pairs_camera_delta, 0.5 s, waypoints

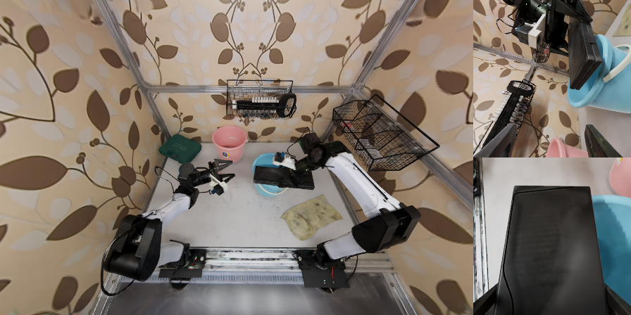R 201 87 654, -60 47 65, 21 -69 69, 90. L -25 53 641, 95 -26 17, 13 81 57, 69. Camera 798, 0 -63 -78

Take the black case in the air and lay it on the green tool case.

R: position x=-40 y=+0 z=-38 rotation rx=+5.8 ry=-11.8 rz=-5.5 grip=-30 | L: position x=+8 y=+29 z=-16 rotation rx=+10.1 ry=+4.2 rz=+10.6 grip=+1
